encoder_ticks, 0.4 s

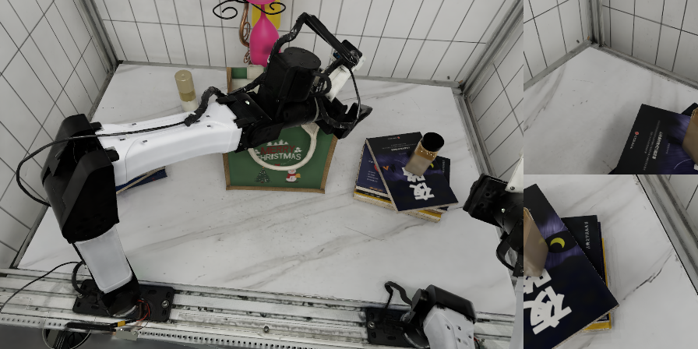R joints -21 34 53 -59 -1 -1, 187 -373 241, 72 -26 -65, -33 -94 0, 60. L joints -50 101 84 0 2 2, 354 -123 285, 59 -75 -30, -79 -61 -2, 86. Camera -137 5 742, 54 5 -84, 9 -100 1
1810,2435,2656,1377,2040,2040,60,1482,3200,3001,2051,2071,2068,86

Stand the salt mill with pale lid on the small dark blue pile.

1810,2435,2656,1377,2040,2040,60,1637,3072,2891,2002,2041,2030,86
